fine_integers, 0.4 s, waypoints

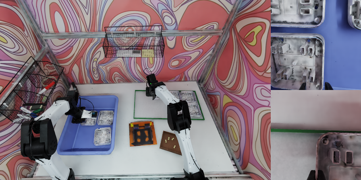R 589 -158 55, 54 -1 -84, -5 -100 -2, 2. L 359 301 76, 14 -13 -98, -99 1 -14, 23. Camera -100 -44 873, 66 1 -75, -1 -100 -3
58949,-15782,5548,-30126,759,-8797,219,35861,30092,7617,-21800,22262,-2961,2335

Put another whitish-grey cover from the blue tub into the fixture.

58005,-15911,1089,-30702,623,-7683,0,35044,30144,2890,-22586,22928,-1789,2358
